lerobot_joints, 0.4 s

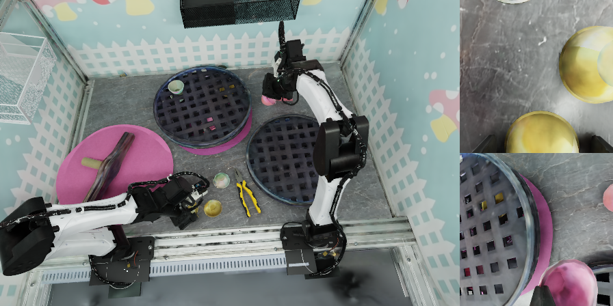R joints 8 109 97 -48 -18 17, 464 -196 169, 43 36 -83, -1 -92 -40, 2. L joints -62 70 26 -23 -1 0, 119 92 14, 20 -34 -92, -87 -50 0, 78. Camera -139 -50 899, 46 -1 -89, -6 -100 -2
{"right_j1.pos": 7.6, "right_j2.pos": 108.9, "right_j3.pos": 96.7, "right_j4.pos": -48.3, "right_j5.pos": -18.4, "right_j6.pos": 17.2, "right_grip.pos": 2, "left_j1.pos": -62.0, "left_j2.pos": 69.7, "left_j3.pos": 26.0, "left_j4.pos": -23.0, "left_j5.pos": -1.1, "left_j6.pos": -0.3, "left_grip.pos": 84}

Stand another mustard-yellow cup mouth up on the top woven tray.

{"right_j1.pos": 30.0, "right_j2.pos": 109.5, "right_j3.pos": 103.8, "right_j4.pos": -58.5, "right_j5.pos": 3.3, "right_j6.pos": 24.5, "right_grip.pos": 0, "left_j1.pos": -61.6, "left_j2.pos": 70.9, "left_j3.pos": 25.8, "left_j4.pos": -23.0, "left_j5.pos": -1.1, "left_j6.pos": 0.0, "left_grip.pos": 75}
